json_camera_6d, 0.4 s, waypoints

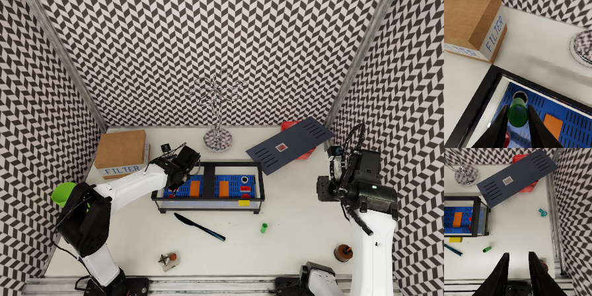R 309 114 704, 1 6 100, 100 -1 -1, 31. L -191 100 909, -28 4 96, 91 -30 28, 27. Camera 889, -1 -63 -78
{"right": {"position": [0.309, 0.114, 0.704], "rotation": [-0.006, -0.998, 0.059, 1.000, -0.007, -0.007], "gripper": 0.031}, "left": {"position": [-0.191, 0.100, 0.909], "rotation": [-0.300, -0.953, -0.045, 0.911, -0.300, 0.283], "gripper": 0.027}}

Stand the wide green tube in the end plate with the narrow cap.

{"right": {"position": [0.309, 0.114, 0.704], "rotation": [-0.006, -0.998, 0.060, 1.000, -0.007, -0.007], "gripper": 0.031}, "left": {"position": [-0.192, 0.096, 0.917], "rotation": [-0.229, -0.964, -0.136, 0.902, -0.263, 0.343], "gripper": 0.020}}
